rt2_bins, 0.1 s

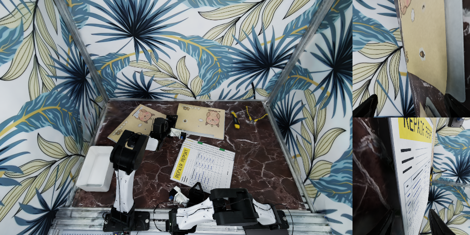R 129 -17 52, 87 -29 -39, 36 -14 92, 50. L 502 87 71, 78 -49 -38, -32 19 -93, 92. Camera -105 79 896, 62 0 -79, -1 -100 -1

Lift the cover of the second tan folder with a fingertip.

0 128 128 128 128 128 128 116 128 128 128 128 128 128 1
